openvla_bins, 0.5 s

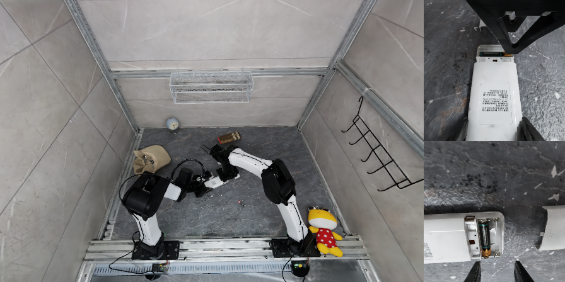R 85 208 944, 6 62 78, 92 -34 21, 34. L -18 244 949, 75 10 66, 42 70 -58, 53. Camera 907, -1 -63 -78

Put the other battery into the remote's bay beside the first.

155 160 107 104 116 83 96 128 128 128 128 128 128 105
